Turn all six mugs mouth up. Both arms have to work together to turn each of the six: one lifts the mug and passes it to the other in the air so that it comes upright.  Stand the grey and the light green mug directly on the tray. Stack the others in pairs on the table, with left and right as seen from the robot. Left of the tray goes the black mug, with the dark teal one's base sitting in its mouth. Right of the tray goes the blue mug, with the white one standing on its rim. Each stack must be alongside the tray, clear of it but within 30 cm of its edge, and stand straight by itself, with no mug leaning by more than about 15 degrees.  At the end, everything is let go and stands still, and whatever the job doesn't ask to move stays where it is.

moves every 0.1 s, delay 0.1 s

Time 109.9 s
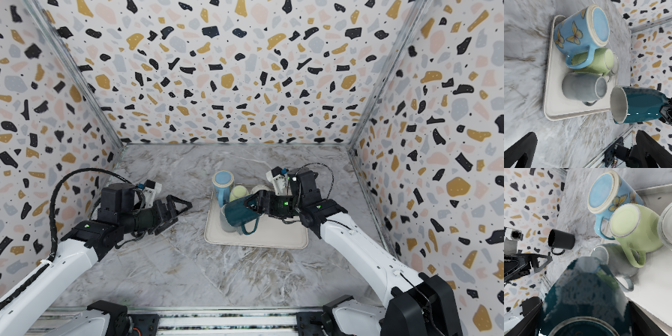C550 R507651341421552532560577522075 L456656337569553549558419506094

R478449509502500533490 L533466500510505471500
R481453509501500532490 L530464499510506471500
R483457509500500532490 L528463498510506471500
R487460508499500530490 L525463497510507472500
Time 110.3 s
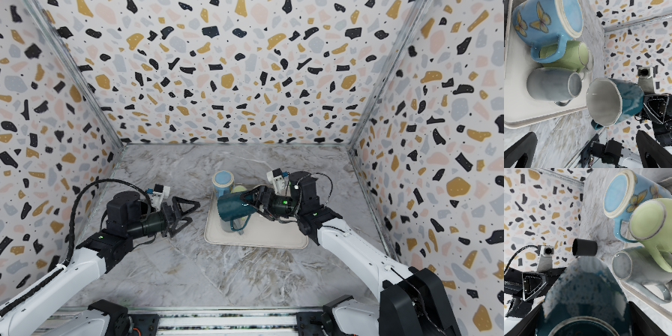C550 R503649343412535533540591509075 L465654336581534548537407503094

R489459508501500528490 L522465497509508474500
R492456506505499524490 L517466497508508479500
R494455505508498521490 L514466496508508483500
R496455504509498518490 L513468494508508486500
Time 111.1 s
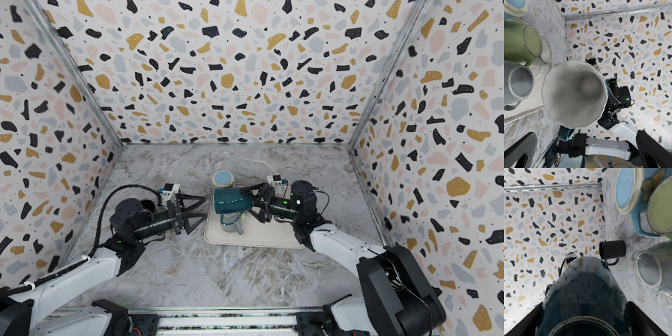C550 R500649345407514534511599490075 L474646335591506541507400498094

R499465501511499511490 L506485494505505493500
R499464501513498509490 L504487494505504495500
R499465501514498507490 L503489494505503497500
R499467501514498506490 L503490495505503498500
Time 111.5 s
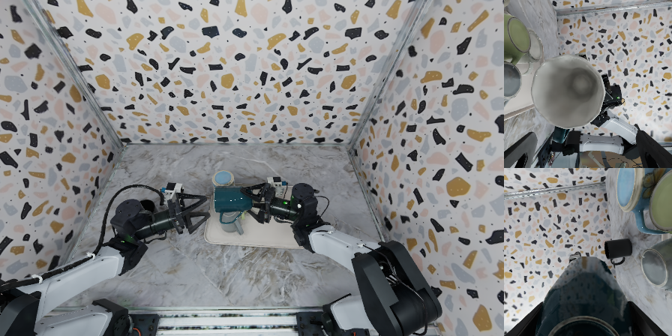C550 R500648346406510534505599487075 L475644335592501538502400498094

R499469501514499505490 L502491496504502498500
R499471501513499504490 L502491496504502498500
R500475501511499503490 L502492497504502498500
R500478501509500503490 L501495497503501499500
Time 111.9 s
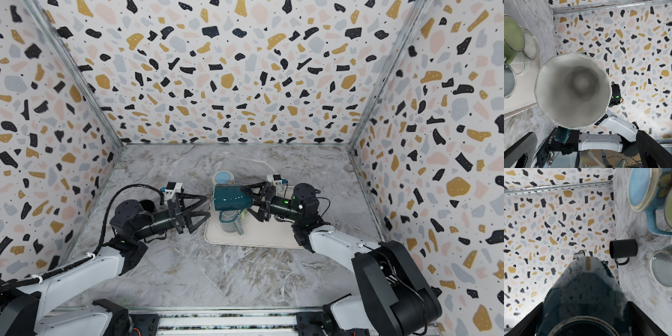C550 R500645345406506533503600491075 L476642334593499537501400496094

R500482502507500502490 L500497499
R500488500505500501490
R500493500503500500490
hold
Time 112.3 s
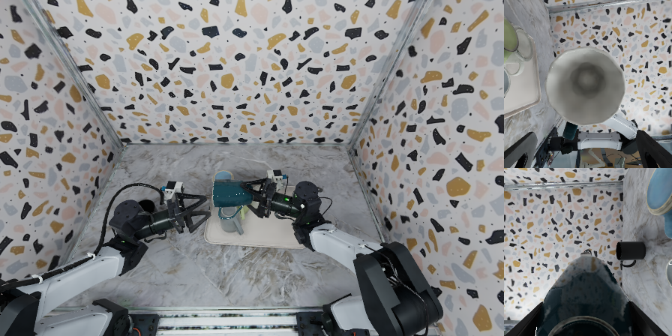C550 R500640346406501533501600498075 L476641334593498536500400494094

hold
R500503501
R500503501
R500503501
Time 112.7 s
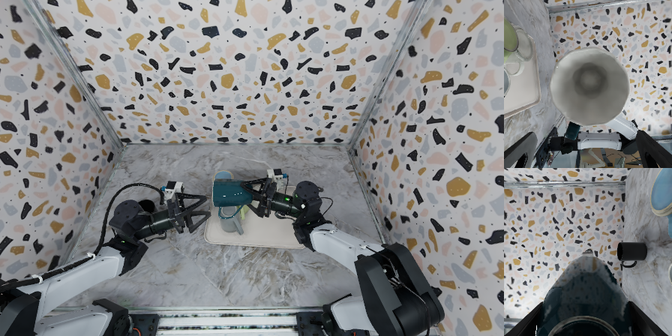C550 R500640346406501533501600500075 L476641334593498536500400494094

R500503501
R500503501
R500503501
R500502501
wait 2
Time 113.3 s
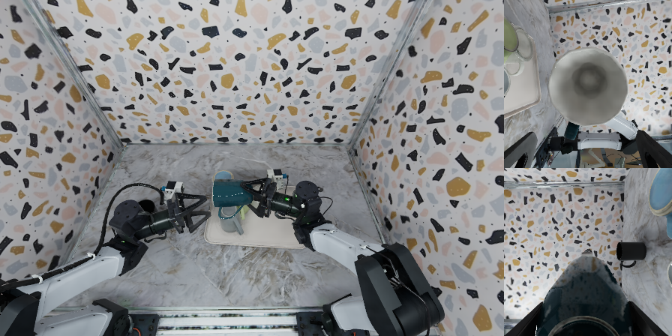C550 R500640346406502533501600499075 L476641334593498536500400494094

hold
L508500501
L517499502
L525498506
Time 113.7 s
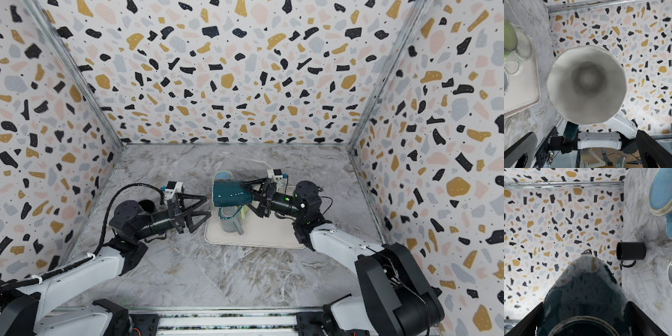C550 R500640346406502533501600499075 L477641333594498535500400493094

L527497515
L524495526
L520493532501496499500
L513492535501497499500
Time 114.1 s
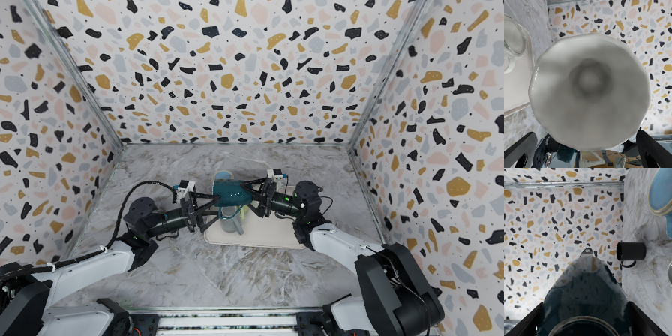C550 R500640346406502533501600499075 L485642335594499533501400495094

L509491535502498499500
L505491525502498499500
L502494516
L500497509
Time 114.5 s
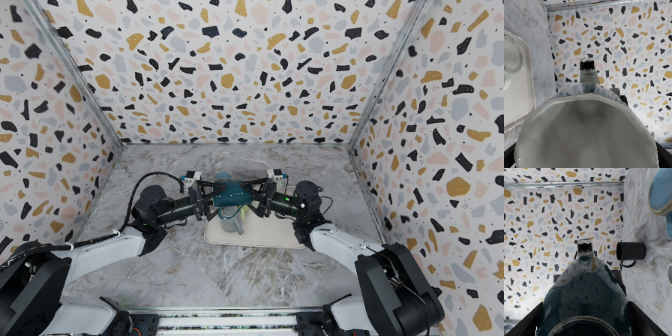C550 R500640346406502533501600499075 L488640343594499535501400495094

L500498508
L500498508
L500498508
L500498507501499499460
L500497504502499499460
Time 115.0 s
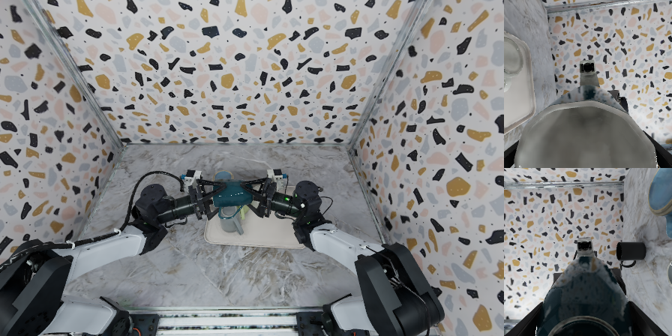C550 R500640346406502533501600499075 L488640344594499535501400495094

L500498502501500499460
L500497501501500499460
L500497501501500499460
R500500500500500501520 L500497501
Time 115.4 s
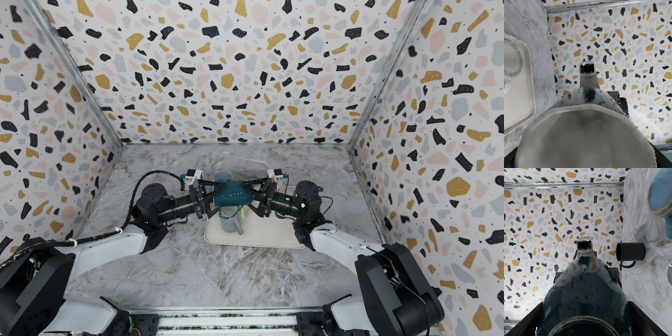C550 R500640346406502533502600499075 L489640344594499535501400495084

R500500500500500501520 L500497501
R500500500499500501518 L499497501
R500506499 L500495499
R500507499 L500495499
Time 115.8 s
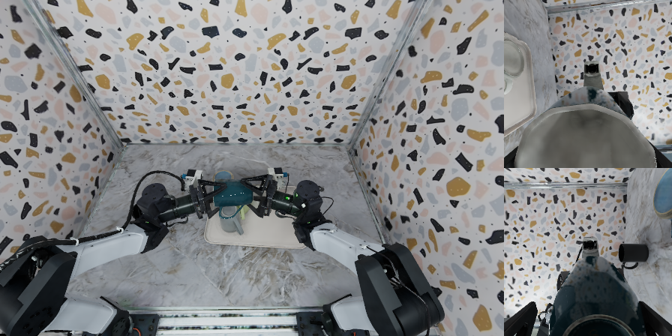C550 R500639346406500533500600501094 L489641345594499535501400495084

R500507499 L500495499
R511507499 L489495499
R521506499 L479495499
R531507489499501498500 L476498499502497505490
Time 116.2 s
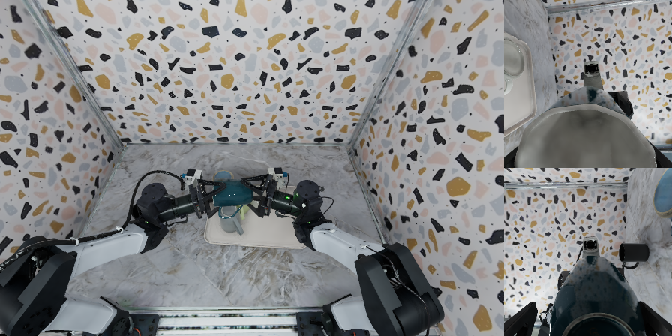C550 R501638347406500533500600500094 L487641346594499535501400495084

R535509477 L479501494503496510490
R523509474498498498500 L490499488503499510490
R510513471497496498500 L490503489503498515490
R500518469494495498500 L487508492502496519490
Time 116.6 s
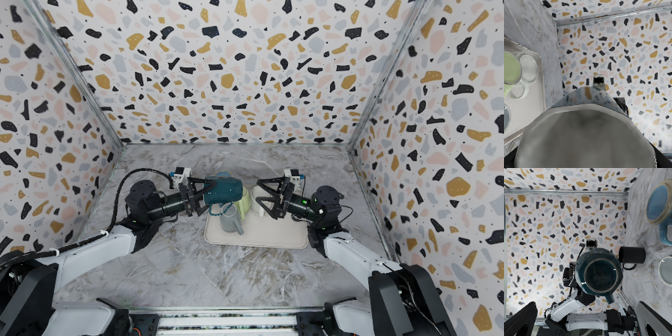C550 R511636344407498537499600504094 L481640347591504541507400494084

R500521469493496498500 L481509495502494524490
R500517473494497498500 L476505496503494526490
R499516482494498498500 L473505496502495527490
R498517489493498498500 L472509494500496528490
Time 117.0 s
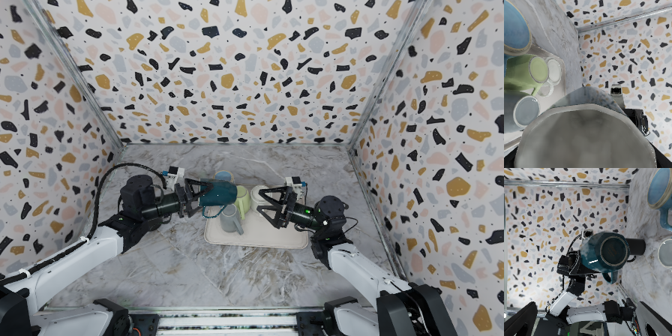C550 R512637336406497535499600505094 L475642346586523546529404494084

R498517493492499498500 L469513491498498529490
R498517494492499498500 L467513489497499529490
R498517495492499498500 L464511488496500529490
R498517494492499498500 L462509486496501529490
